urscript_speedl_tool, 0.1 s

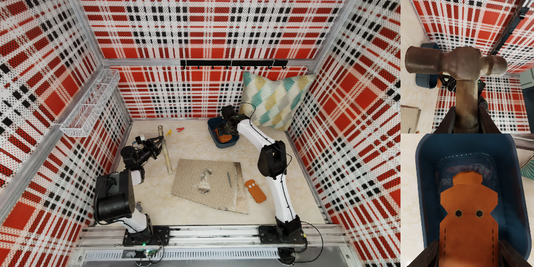R 163 772 667, -6 87 49, 98 -2 17, 64. L -188 662 514, 64 -2 77, -7 -100 4, 21. Camera 884, 1 76 64, 100 -1 0

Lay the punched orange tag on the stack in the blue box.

speedl(in_tool([0.030, 0.051, 0.034, 0.06, 0.02, -0.09]), a=5) # right
rq_move(82) # right
speedl(in_tool([0.000, 0.000, 0.000, 0.00, 0.00, 0.00]), a=5) # left
rq_move(255) # left
